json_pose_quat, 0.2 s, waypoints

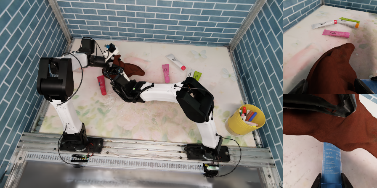R 319 110 79, 73 18 -66, 43 -87 24, 28. L 414 159 136, 28 -87 -41, -94 -33 5, 67. Camera -180 18 830, 51 2 -86, 6 -100 2
{"right": {"position": [0.319, 0.110, 0.079], "rotation": [0.015, 0.874, 0.252, 0.414], "gripper": 0.028}, "left": {"position": [0.414, 0.159, 0.136], "rotation": [0.330, 0.692, -0.475, 0.432], "gripper": 0.067}}

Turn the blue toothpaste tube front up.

{"right": {"position": [0.321, 0.115, 0.087], "rotation": [0.007, 0.870, 0.245, 0.428], "gripper": 0.010}, "left": {"position": [0.443, 0.174, 0.127], "rotation": [0.315, 0.697, -0.480, 0.429], "gripper": 0.032}}
